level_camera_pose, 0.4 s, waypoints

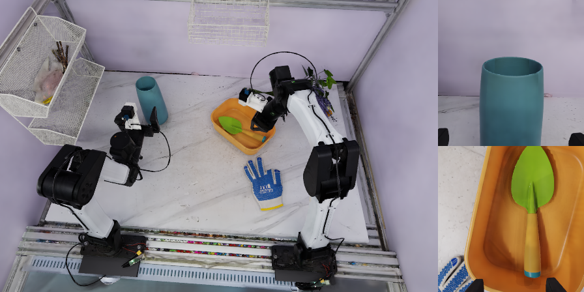R 139 763 525, -36 91 19, 49 1 87, 45. L -263 738 559, 7 -7 100, 100 0 -7, 88. Camera 915, 1 87 49, 100 -1 0
R535691381464591519549501587045 L434684390507493600600500493088

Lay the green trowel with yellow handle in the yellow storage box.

done
